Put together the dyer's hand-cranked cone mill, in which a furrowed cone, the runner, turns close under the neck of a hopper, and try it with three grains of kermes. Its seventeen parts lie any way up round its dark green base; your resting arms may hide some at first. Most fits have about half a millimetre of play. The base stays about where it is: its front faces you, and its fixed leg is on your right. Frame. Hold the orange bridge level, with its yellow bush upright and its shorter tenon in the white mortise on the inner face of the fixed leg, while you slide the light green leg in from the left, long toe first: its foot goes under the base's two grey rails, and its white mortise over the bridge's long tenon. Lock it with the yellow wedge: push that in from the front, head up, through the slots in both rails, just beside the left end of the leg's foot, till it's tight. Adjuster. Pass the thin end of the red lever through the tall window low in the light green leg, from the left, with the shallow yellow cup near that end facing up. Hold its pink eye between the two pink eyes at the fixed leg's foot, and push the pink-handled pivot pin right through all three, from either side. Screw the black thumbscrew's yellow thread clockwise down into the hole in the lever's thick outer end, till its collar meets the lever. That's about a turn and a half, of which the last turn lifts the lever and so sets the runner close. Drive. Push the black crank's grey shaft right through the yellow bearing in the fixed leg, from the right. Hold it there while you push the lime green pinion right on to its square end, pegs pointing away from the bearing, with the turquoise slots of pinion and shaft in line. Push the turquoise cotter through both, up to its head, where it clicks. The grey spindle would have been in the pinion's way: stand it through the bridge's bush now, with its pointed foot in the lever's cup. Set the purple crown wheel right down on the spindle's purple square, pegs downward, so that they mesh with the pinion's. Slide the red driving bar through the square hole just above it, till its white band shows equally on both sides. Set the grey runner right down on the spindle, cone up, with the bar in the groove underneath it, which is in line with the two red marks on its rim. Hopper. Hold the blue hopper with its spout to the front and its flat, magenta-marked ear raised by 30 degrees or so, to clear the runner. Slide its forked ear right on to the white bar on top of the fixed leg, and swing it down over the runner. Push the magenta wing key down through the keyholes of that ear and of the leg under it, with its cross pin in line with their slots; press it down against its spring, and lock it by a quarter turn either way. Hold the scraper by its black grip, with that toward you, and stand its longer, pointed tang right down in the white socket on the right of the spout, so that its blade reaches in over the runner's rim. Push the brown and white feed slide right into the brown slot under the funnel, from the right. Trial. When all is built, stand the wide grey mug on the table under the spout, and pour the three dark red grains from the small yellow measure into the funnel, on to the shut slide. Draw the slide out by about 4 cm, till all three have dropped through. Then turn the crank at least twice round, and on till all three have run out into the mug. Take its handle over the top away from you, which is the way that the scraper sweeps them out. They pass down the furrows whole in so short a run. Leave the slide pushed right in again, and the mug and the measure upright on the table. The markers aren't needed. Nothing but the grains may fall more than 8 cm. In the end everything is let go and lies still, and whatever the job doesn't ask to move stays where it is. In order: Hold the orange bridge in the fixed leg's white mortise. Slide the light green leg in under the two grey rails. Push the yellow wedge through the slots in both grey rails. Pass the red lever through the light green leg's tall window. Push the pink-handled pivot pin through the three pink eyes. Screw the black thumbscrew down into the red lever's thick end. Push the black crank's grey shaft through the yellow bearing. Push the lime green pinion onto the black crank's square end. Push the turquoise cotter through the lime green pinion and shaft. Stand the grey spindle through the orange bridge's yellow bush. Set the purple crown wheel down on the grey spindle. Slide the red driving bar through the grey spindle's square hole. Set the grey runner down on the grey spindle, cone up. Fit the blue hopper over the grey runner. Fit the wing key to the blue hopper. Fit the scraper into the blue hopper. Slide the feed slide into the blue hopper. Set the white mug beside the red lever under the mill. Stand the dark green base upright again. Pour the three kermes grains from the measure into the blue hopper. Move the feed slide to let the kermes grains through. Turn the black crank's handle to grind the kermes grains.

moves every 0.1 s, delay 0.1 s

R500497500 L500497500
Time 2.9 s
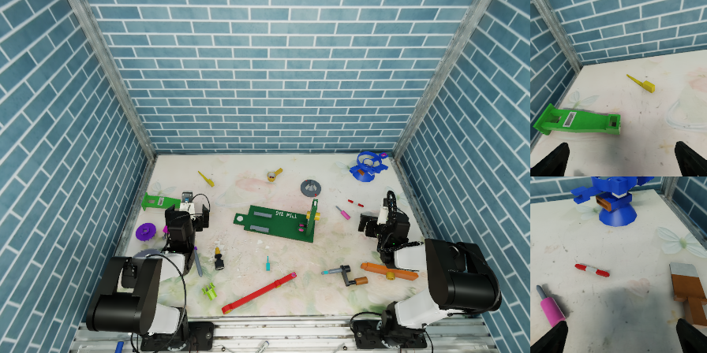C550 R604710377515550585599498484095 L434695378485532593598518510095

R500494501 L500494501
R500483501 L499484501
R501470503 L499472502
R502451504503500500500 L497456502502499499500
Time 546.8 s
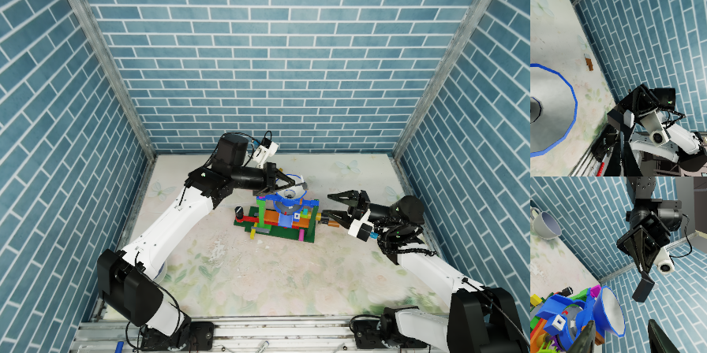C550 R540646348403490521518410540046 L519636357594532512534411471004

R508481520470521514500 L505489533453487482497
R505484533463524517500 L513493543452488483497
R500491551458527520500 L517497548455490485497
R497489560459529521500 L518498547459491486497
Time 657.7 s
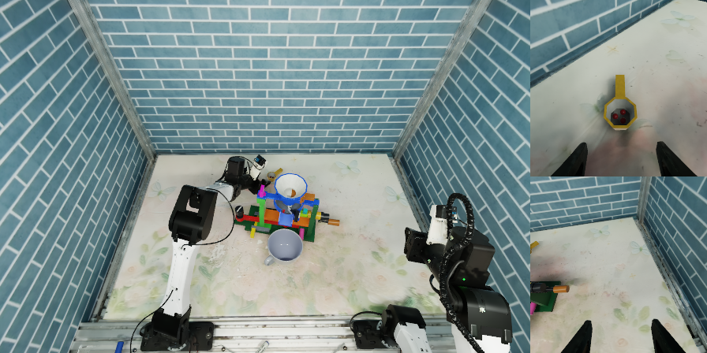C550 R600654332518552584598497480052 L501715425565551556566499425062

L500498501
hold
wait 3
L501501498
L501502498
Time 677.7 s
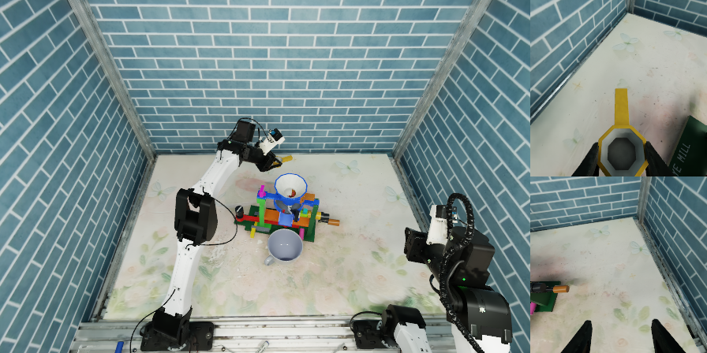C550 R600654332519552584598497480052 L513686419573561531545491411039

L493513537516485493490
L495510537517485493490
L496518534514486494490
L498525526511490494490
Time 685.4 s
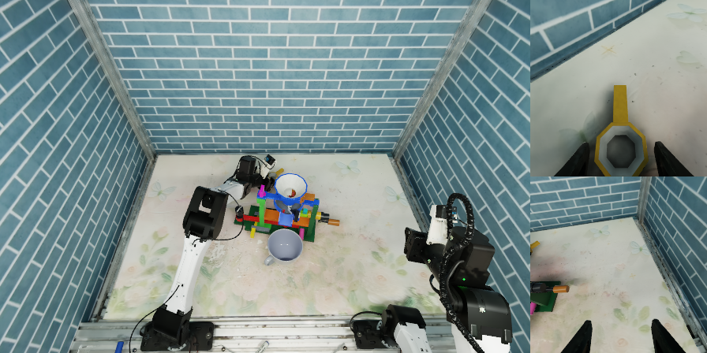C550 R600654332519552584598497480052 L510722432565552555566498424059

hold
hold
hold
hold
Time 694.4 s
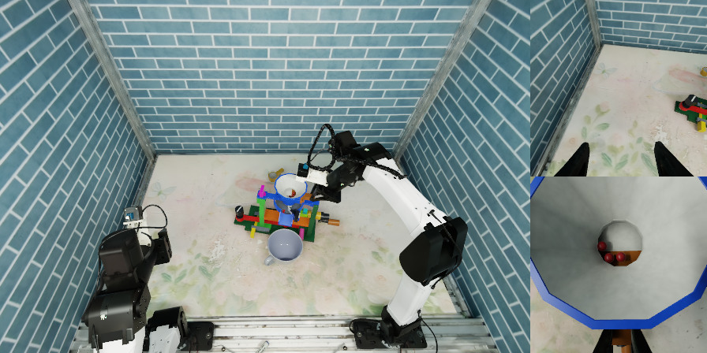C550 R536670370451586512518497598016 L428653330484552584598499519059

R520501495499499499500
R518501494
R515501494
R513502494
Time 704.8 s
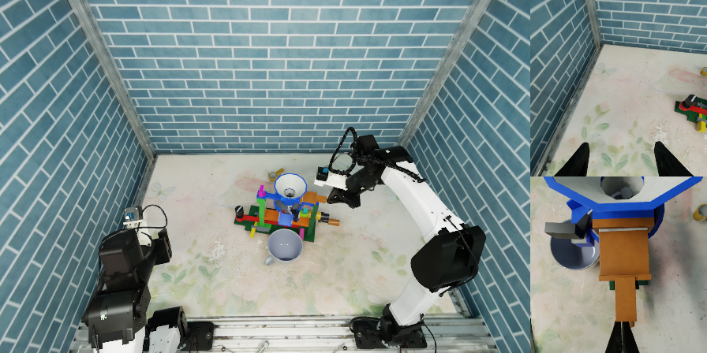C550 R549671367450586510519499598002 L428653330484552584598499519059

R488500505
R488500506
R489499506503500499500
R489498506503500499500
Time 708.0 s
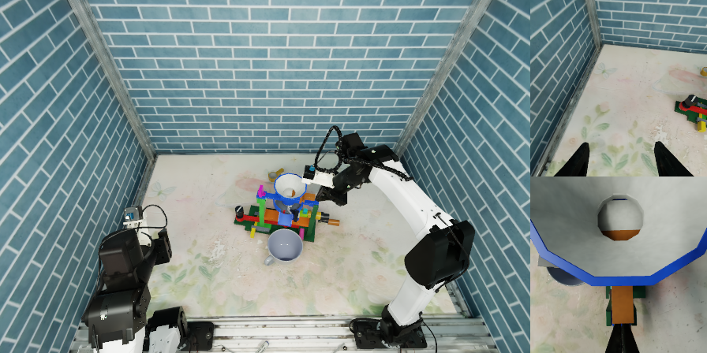C550 R540671369451586512518497598002 L428653330484552584598499519059

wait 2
R498499500499500500500
R495499502
R495499502
R497500502
R499503502
R499503502
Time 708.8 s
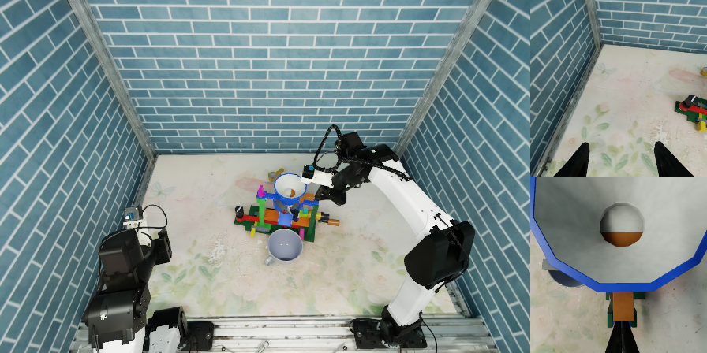C550 R539670369451586512518496598002 L428653330484552584598499519059

R499503502
R499504502
R499505502
R499504502
R499503501
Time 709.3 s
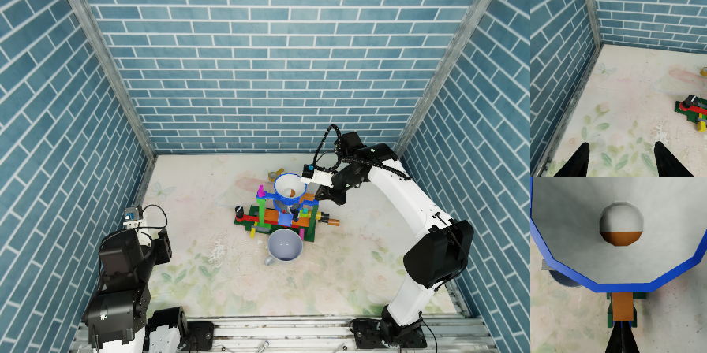C550 R539670369451586512518497598002 L428653330484552584598499519059

hold
hold
hold
R503497501 L506497504498504499460
R507494501502500501500 L511494509497508498460
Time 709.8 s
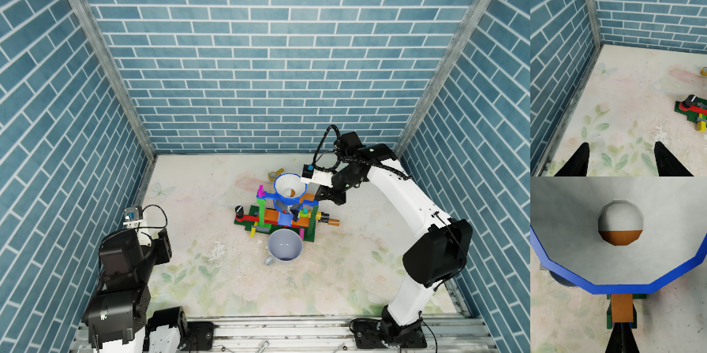C550 R539670369451587511519498598002 L428653330484552584598499519050

R515491498501501500500 L522493519491515494460
R522489495501503500500 L532494527486521491480
R536481489502511500500 L544497534481528486493
R547473483504518499500 L553500537477531483500
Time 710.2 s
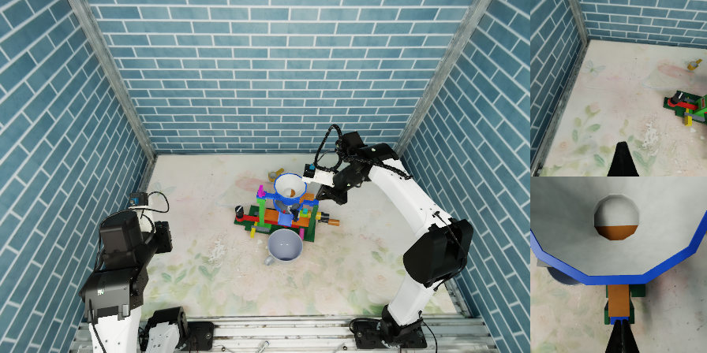C550 R541670370452587512520498598002 L433651337497560580599494508000

R559466473507528499500 L559503537475533479500
R564464469509536499500 L564505536474533476500
R567470467510543500500 L566511533473532473500
R566475469511547501500 L568514531472531471500
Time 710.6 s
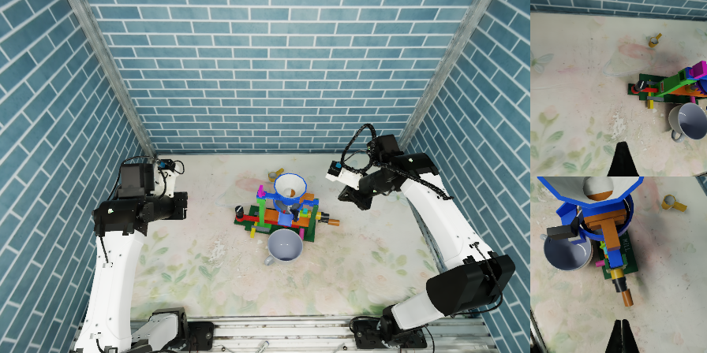C550 R558660362456585530545491589002 L448653354530577556595474484000

R563483470512548503500 L570515527471529469500
R561487471513549505500 L571516526471527468500
R558492471515549507500 L570521522469523467500
R555494472517549508500 L569524519468520466500
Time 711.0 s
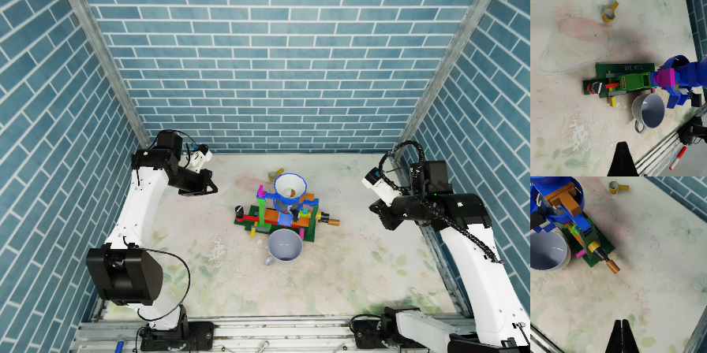C550 R576654349473578556580485559002 L466662370561577522579445473000

R552497473518548509500 L561523512469516468500
R551497475520548510500 L554520508471512470500
R546497479520544510500 L538510497476507477500
R542496481520540510500 L526500492481504482500
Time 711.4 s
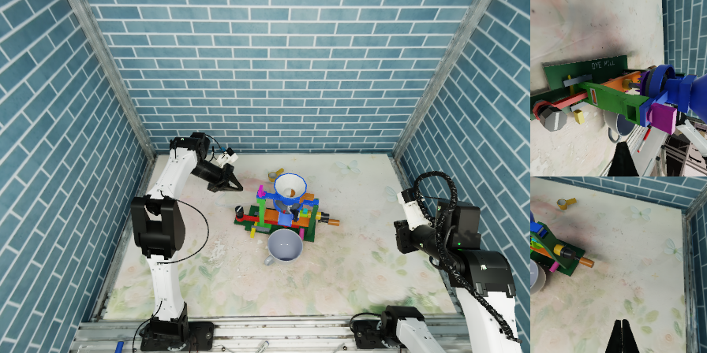C550 R588655338493568573597487522002 L482674380577563495561424479000

R534495489517531508500 L516490488487502487500
R527494494514524505500 L511486489491501490500
R518492500511515502500 L508488488492501493500
R513491503508510500500 L507490488492501494500
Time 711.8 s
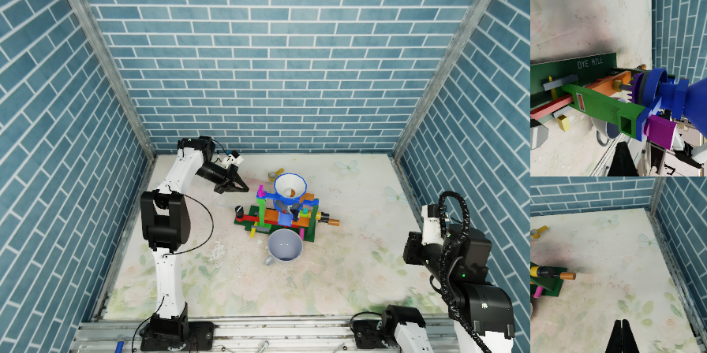C550 R597656331512557581599496488002 L486676381583554487553416486000

R511492504507507499500 L507491488492501494500
R509492504506506499500 L507491489492501494500
R509493504506505498500 L506492490493501495500
R508493503506505498500 L504495492495501497500
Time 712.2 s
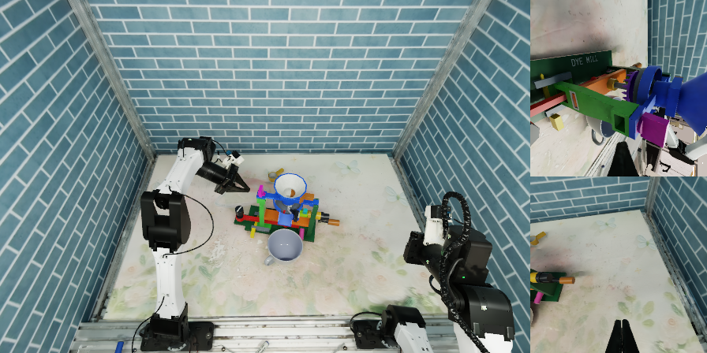C550 R598655331514556582599498485002 L488674379585551485550414488000

R507494503505504498500 L502499495496501498500
R505495501504503499500 L500501497
R503497501 L499502499
hold
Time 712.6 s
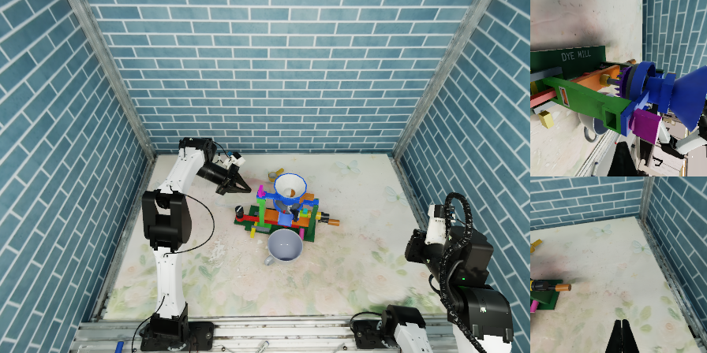C550 R600654332517552584598497481002 L488673378586548482548412491000

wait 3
L500501501
L501502501
L504503500
L506504500
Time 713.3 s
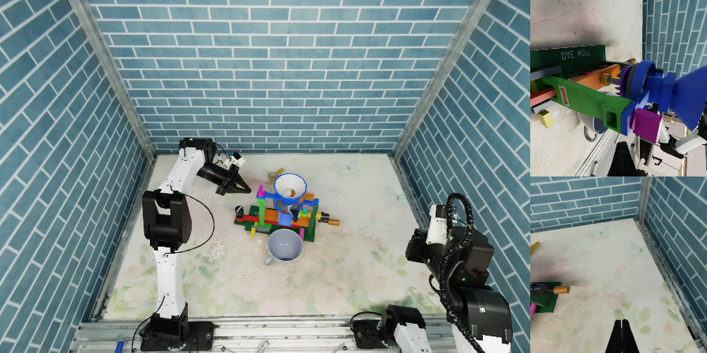C550 R600653332518551584598497480002 L488673378586548482547412491000

L508505499
L510505498
L510502498
L510499498
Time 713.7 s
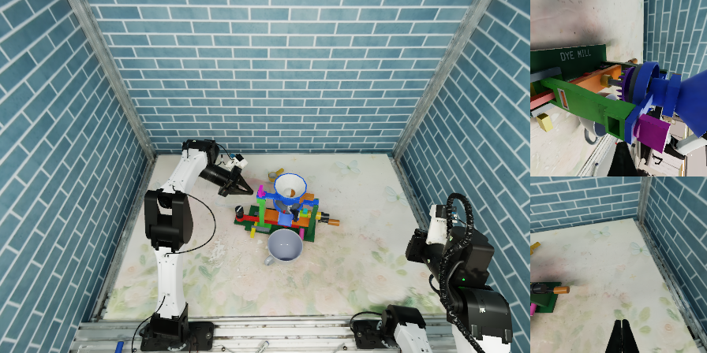C550 R600653332518551584598497480002 L490676377585548481548412491000

L508496499
L506494499
L503493499
L502492498
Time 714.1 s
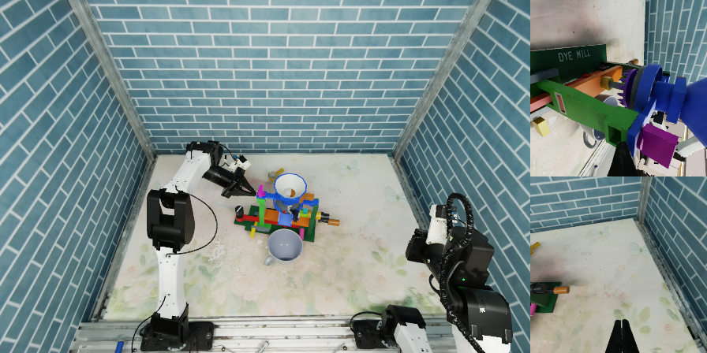C550 R600653332518551584598497480002 L493677377585548481548413492000

L502492497
L502492497
L501491498
L501493499
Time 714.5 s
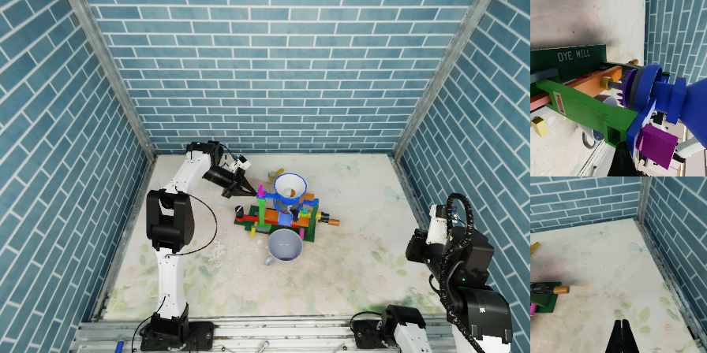C550 R600653332519551584598497480002 L493676377585549481548413492000

L500497500
hold
hold
hold
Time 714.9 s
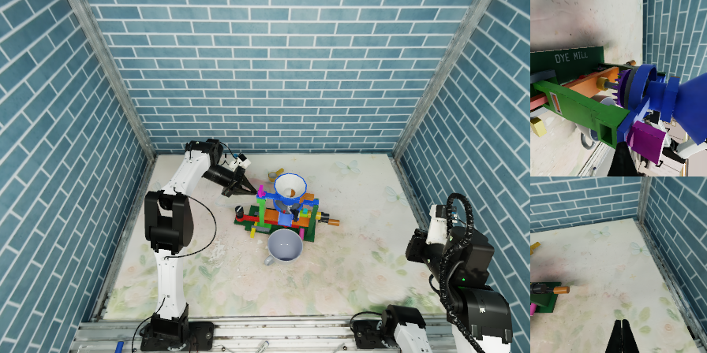C550 R600653332518551584598497480002 L493675377586549483548413491000

L500500500
hold
L502498499500500499500
L504496499
L506495498500501497500
L508493497500501496500
L508493497500502496500
L508493497500502496500
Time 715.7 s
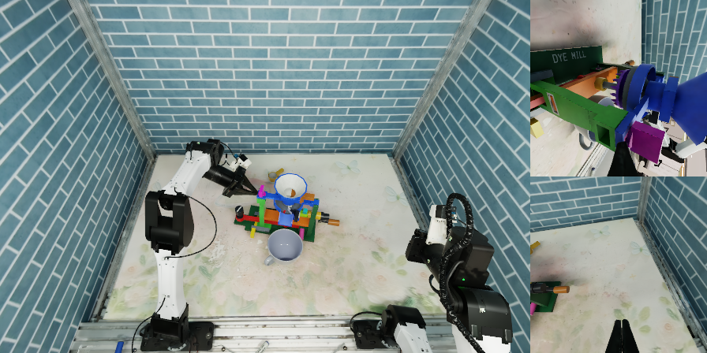C550 R600654332518551584598497480002 L494675377586548482547412491000

L507493497500501497500
L506493497500501497500
L506493497500501497500
L506494497500501497500
L506493497500501497500
L506493497500501497500
L506494497500501497500
L506494498500501497500
L505495498500501497500
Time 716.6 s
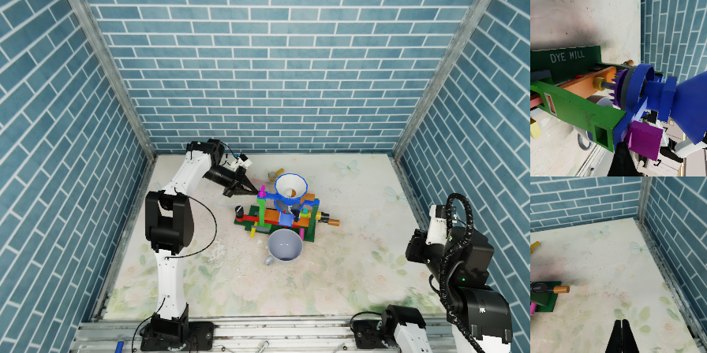C550 R600654332518551584598497480002 L495674376587546482546411491000

hold
L498504502
L497504502
L497504502
L497504502
L497504502
L497504502
L497504502
L497504502
L498504502
L498504501
L499504501
L499503501
L499503501
L499503501
L499503500
L500503500
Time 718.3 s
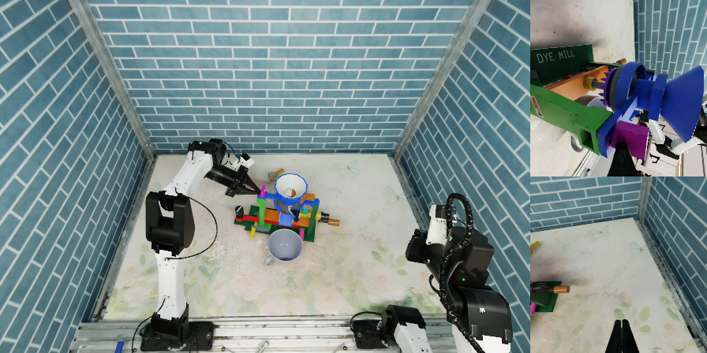C550 R600654332518551584598497480002 L496672375588544481543410491000

L500502500
L499502501
hold
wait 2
R496500505498496498540
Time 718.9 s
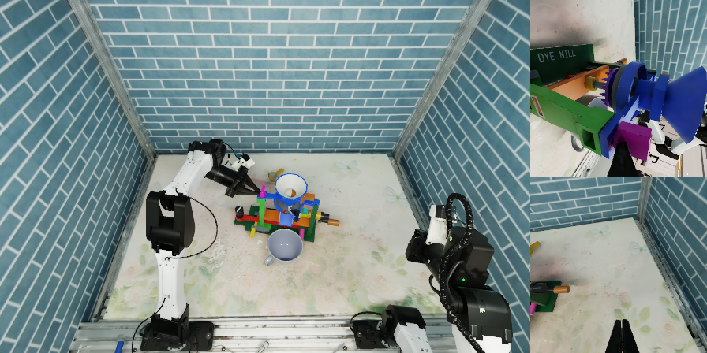C550 R600654332518551584598497480002 L496672375588544481543410491000

R493501509496492497540 L499500501
R487505519491484494524 L497499502501499500500
R483509527488477492500 L495497502
R476512534486469490500 L494495502
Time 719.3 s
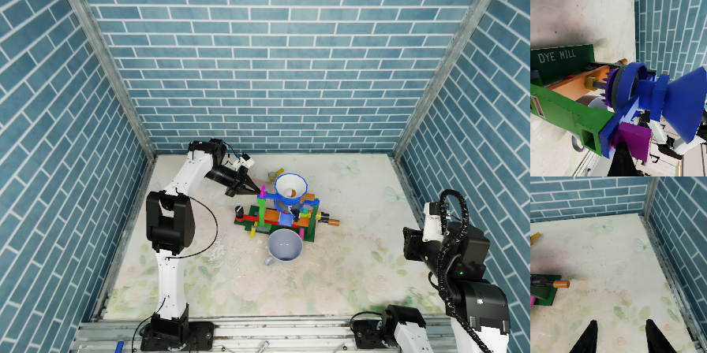C550 R599655334515555582599494485042 L496672376587544481544410491000

R472514537487463490500 L493493502500498499500
R469516539489458490500 L491491502
R467517540491454491500 L491491501
R465519539494452494500 L491489501500499500500
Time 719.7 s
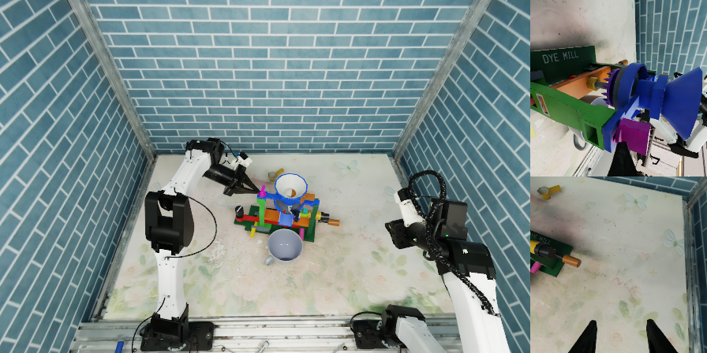C550 R592666346493573568596487524043 L494672376588545482544411491000

R464521538496450497500 L490489500
R462526535498449500500 L485487497502499503500
R460528533501449504500 L481484494503499504500
R459532529503449508500 L471477486509497509500
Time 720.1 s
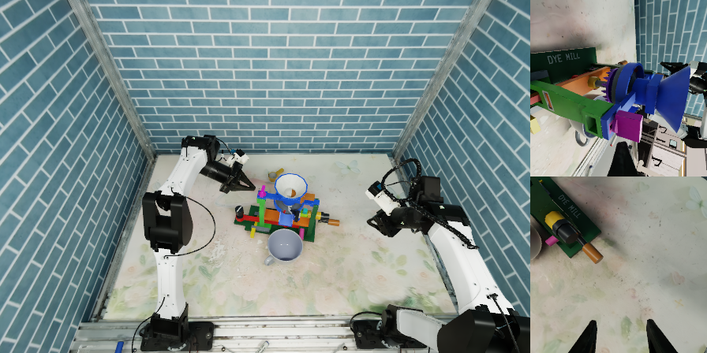C550 R583679358468582547576492565043 L491669377587547483546412490000

R458535526505449512500 L463467478516495514500
R459533520507454514500 L452458465524491520500
R461529516508458516500 L445454458530488524500
R469518507507469514500 L440461457533484528500
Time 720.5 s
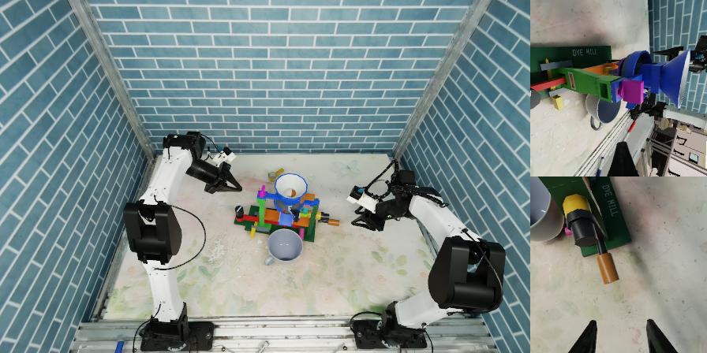C550 R575693365447580528545499589043 L482664373581557491556418485000

R477510501506479512500 L438472461533480530500
R484500496504487509500 L436484464531476531500
R487496495501492507500 L435489467531473530500
R489498493498495506500 L435492469531470529500
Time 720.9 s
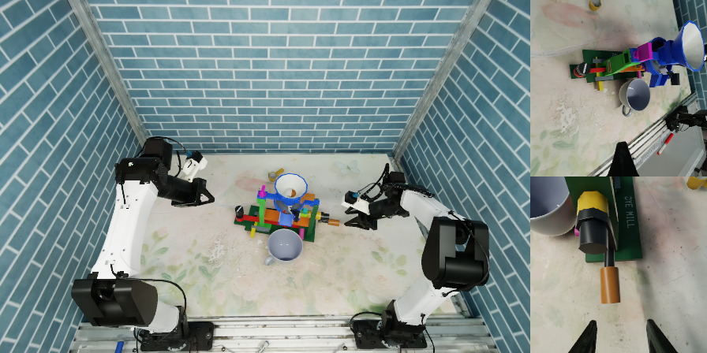C550 R569699369435573520522494597043 L462653353558576529581448473000

R490499493496497505500 L435492470532468528500
R490500493495498505500 L437494473531466526500
R491500493495498505500 L438495475531465524500
R492500493495498504500 L443494479529467521500
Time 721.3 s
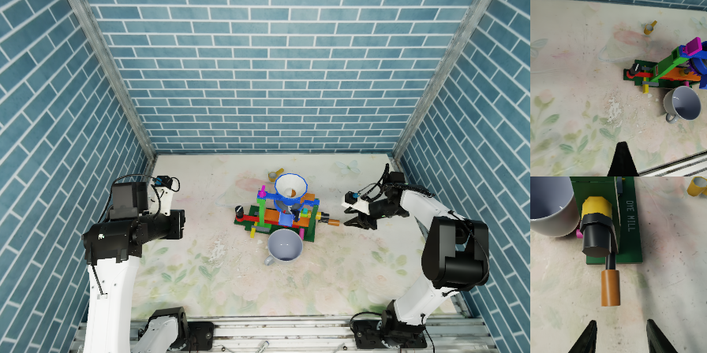C550 R569699368433572519520493598043 L444654338523575562597479488000

R494499494496498503500 L448492482528468518500
R496498496 L460488491524475513500
R498498499 L470487497520481509500
L480484504516487505500
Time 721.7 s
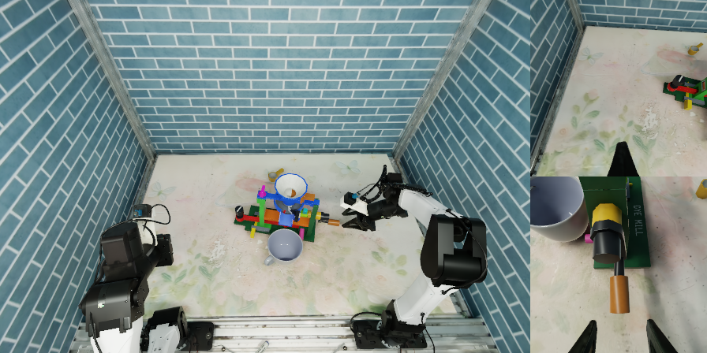C550 R567699367431570515519497598043 L432657329493562578599497511000

L487484507513492503500
L491484508511494501500
L494485508511496500500
L495486508510496500500
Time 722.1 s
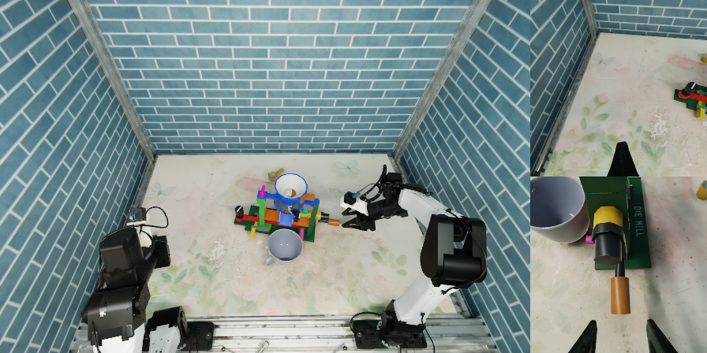C550 R567699367430570515519498598043 L429656328487559580599500517000

L495486508510497500500
L496487507509497500500
L498488506508498501500
L499491504505499501500
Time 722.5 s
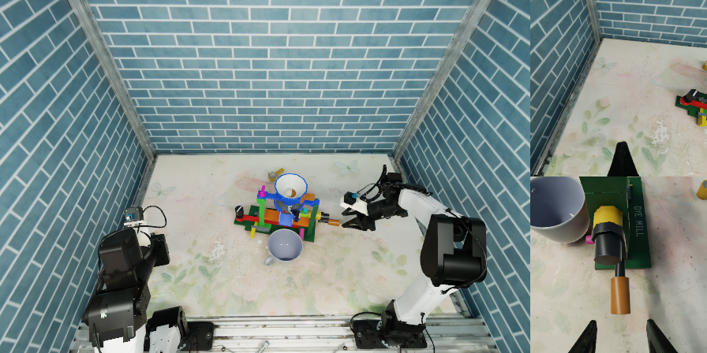C550 R567699367430570515519498598043 L428655329485556582598499519000

L499495503
L499498501
hold
hold
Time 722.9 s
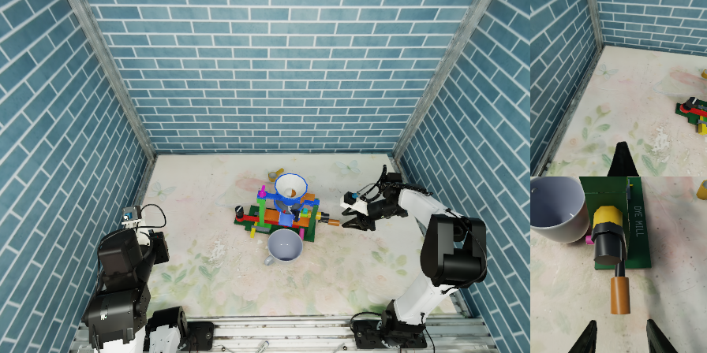C550 R567699367430570515519498598043 L428653331483552584598498520000

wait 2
R500501500
R499502501
R495506501
R491510501
R487515501
R486521500
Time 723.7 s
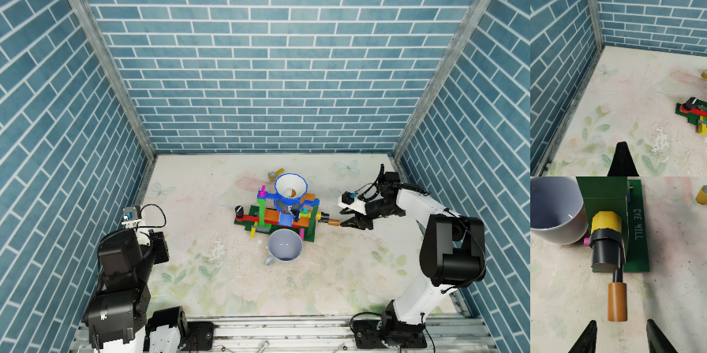C550 R564699368430570515517495598043 L428653331483551584598498520000

R487522499497503500500
R489521500498503499500
R492516501498504499500
R495514501499503499500
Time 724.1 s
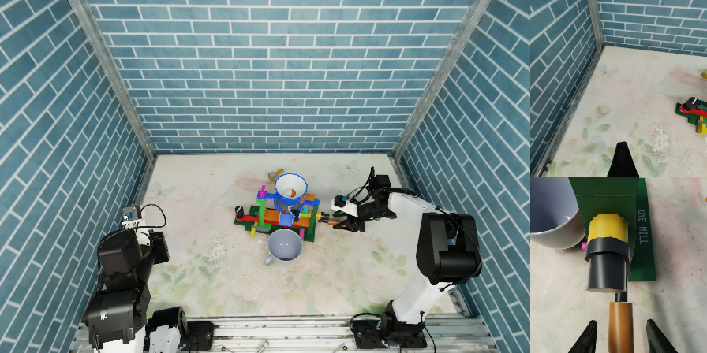C550 R559704368429569514516496599043 L428653331483551584598498520000

R498513500498503499500
R500512498498503499500
R501510497498503498500
R502509496497503498500
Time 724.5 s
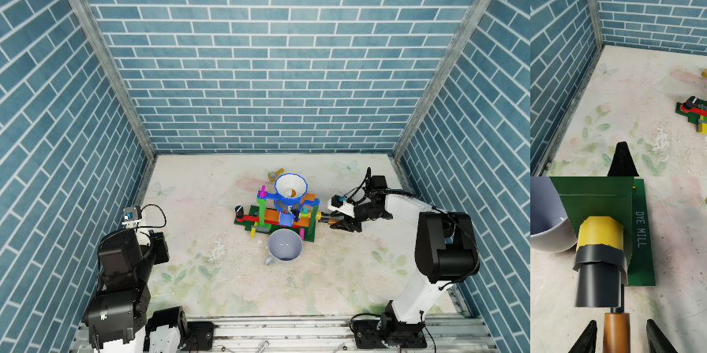C550 R558705369429569516517495598043 L428653330483552584598499520000

R503508496497502498500
R503507496498502498500
R503507496498502498500
R503507496498502498500
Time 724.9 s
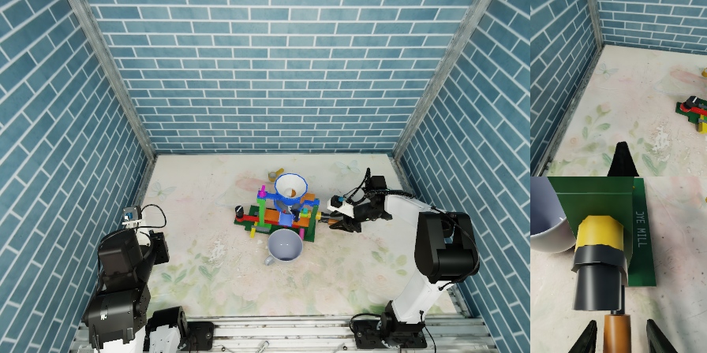C550 R558706369429569516517495598043 L428653330483552584598499520000

R503504498
R502501500
hold
hold
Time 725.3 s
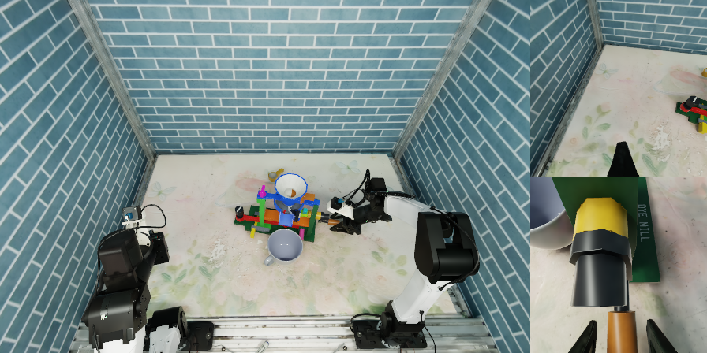C550 R558707368431570515519497598043 L428653330483552584598499520000

hold
R500499500500500500495
R500499500500500500495
R500499500500500500495
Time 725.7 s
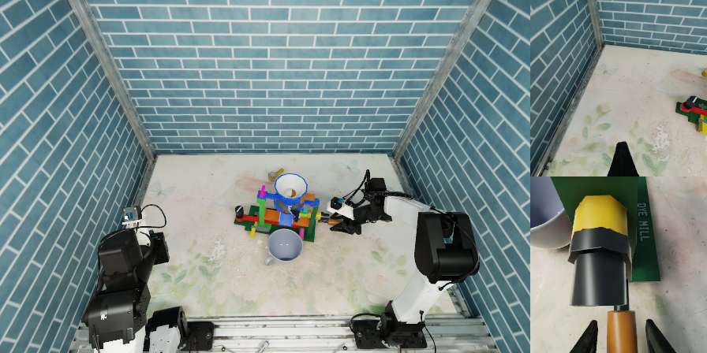C550 R558708368431571515519497598042 L428653330483552584598499520000

R500499500500500500495
R500499500500500500495
R500499500500500500495
R500499500500500500495
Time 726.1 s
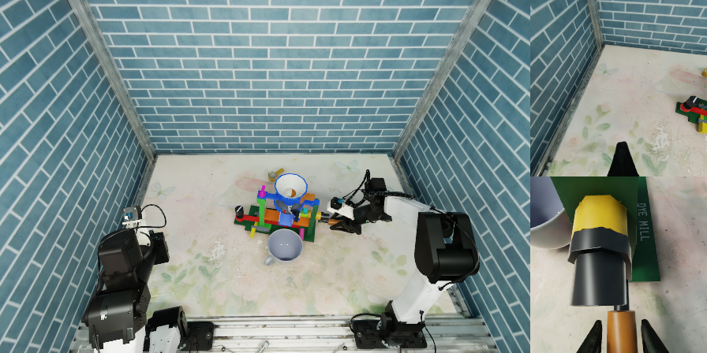C550 R558708368431571515519497598034 L428653330483552584598499520000

R500499500500500500495
R500499500500500500495
R500499500500500500495
R500499500500500501495
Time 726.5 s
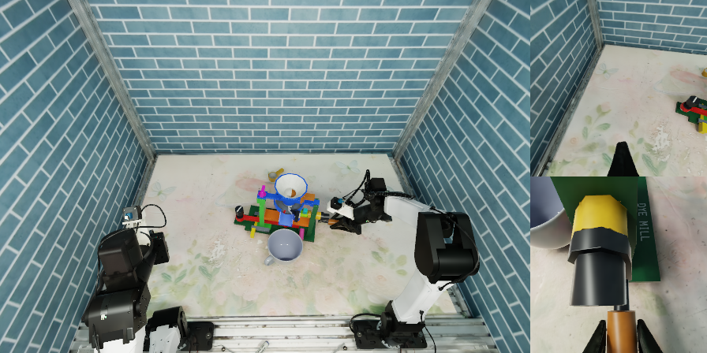C550 R558708368431571515519497598027 L428653330483552584598499520000

R500499500500500500495
R500499500500500500495
R500499500500500500495
R500499500500500500495
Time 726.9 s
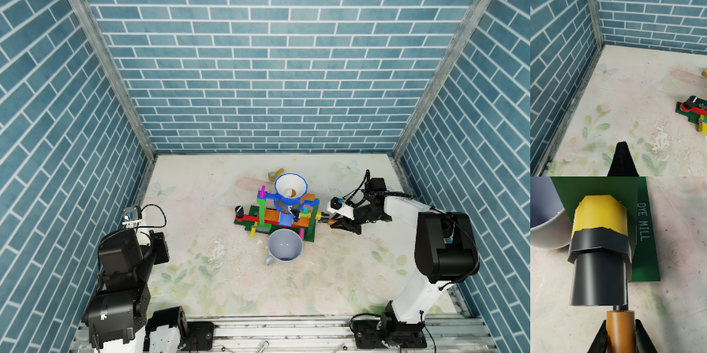C550 R558708368431571515519497598022 L428653330483552584598499520000

R500499500500500500495
R500499500500500500509
hold
hold
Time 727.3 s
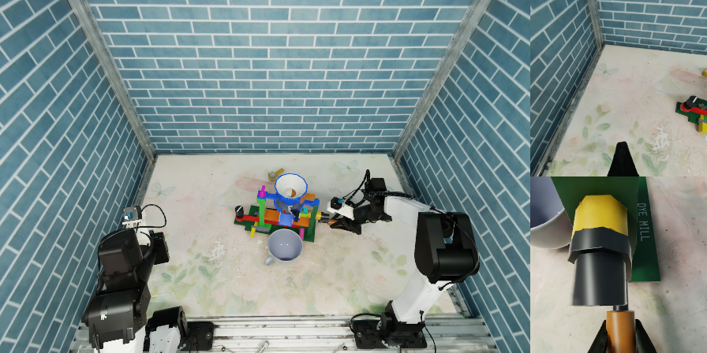C550 R558708368431571515519497598021 L428653330483552584598499520000

hold
R500499498
R499500495
R498500490499500501500
R497500485498500501500
R495498480
R494496476
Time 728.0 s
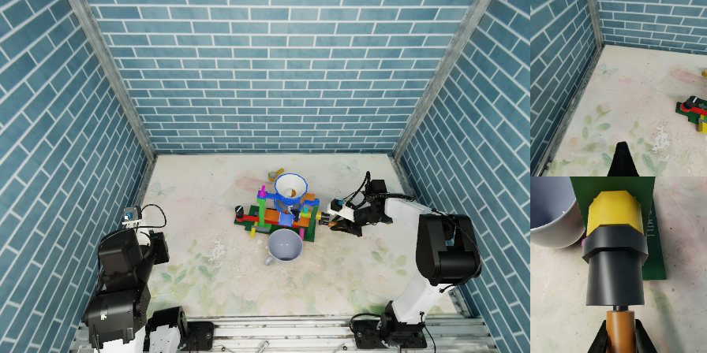C550 R558708366431571515519498598022 L428653330483552584598499520000

R494491476
R494488478502500501500
R495485482505500500500
R496483485507500499500
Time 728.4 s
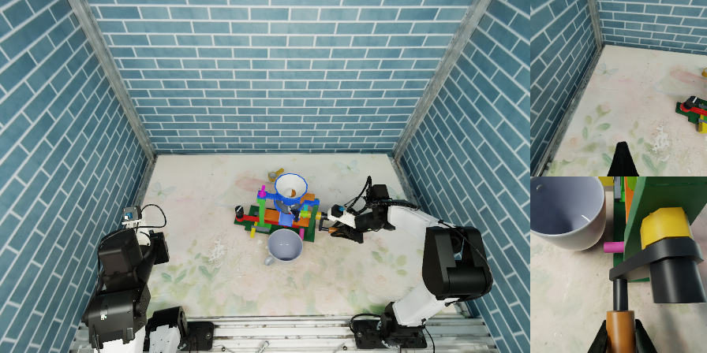C550 R557704358431571515519498598022 L428653330483552584598499520000

R497481491509500499500
R498481495510500498500
R499480499510500498500
R500480502511500497500
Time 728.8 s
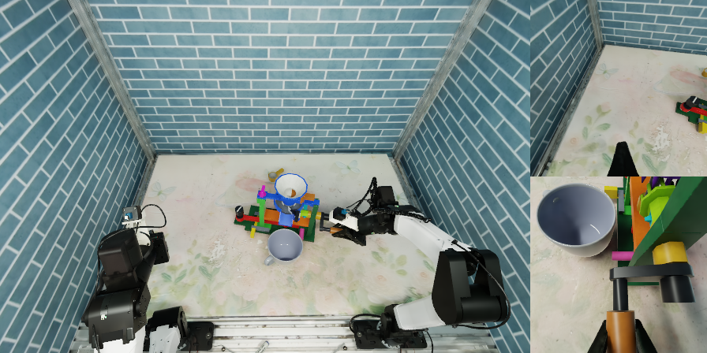C550 R556698355431570521519489598022 L428653330483552584598499520000

R501481507511500497500
R502481510510500497500
R503480515509500498500
R504478520510500498500
